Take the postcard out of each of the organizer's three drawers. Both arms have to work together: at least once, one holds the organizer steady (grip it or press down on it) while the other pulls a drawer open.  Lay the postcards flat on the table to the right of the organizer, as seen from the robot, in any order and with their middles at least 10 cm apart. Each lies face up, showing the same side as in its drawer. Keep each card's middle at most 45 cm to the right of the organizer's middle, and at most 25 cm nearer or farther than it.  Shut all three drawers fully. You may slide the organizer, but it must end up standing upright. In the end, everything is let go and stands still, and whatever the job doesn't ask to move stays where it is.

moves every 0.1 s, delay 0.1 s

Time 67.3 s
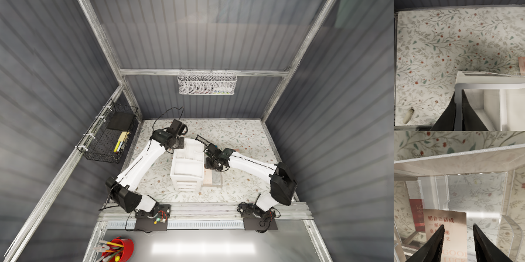C551 R523701340481595524598521494046 L471663360500588548600502496008

R499507500
R499507500498500498500
R499507500498500498500
R499508500498500498500
R499507500498499498500
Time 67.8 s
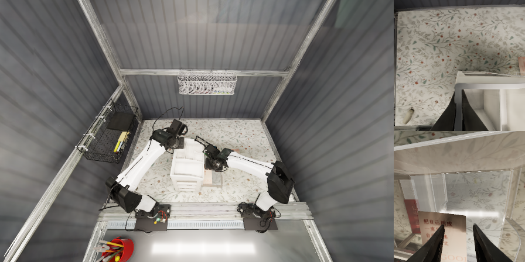C551 R523703340483596523598519494046 L471663360500588548600502496008

R500500500500500500500
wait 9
R499500500500500500495
R499499500500500500495
R498500500500500500491
R498500500500499500493
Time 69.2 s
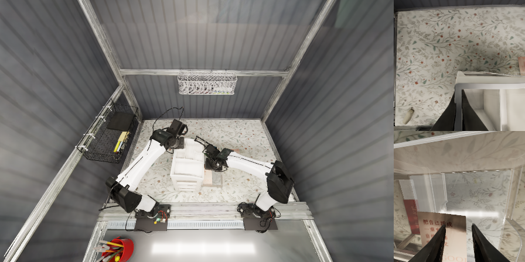C551 R523703340483596523598519494039 L471663360500588548600502496008

R497500500500499500491
R497501500500499500494
R497501500500499500491
R496502501500499499494
R497503501500500500500
